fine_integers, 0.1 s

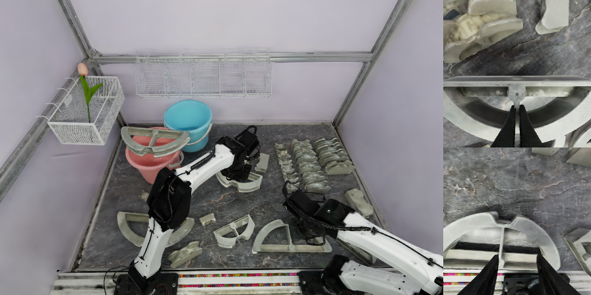R 150 -216 88, 26 -6 -96, 12 -99 10, 55. L 357 -8 100, 22 -11 -97, -41 -91 1, 7. Camera -122 62 864, 64 -1 -77, -1 -100 0
14972,-21630,8812,30309,2040,3876,5456,35735,-785,10011,29933,-6461,3659,697

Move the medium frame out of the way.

15466,-25213,9533,29784,5480,1910,8437,34819,-3285,11185,28558,-10225,3490,0
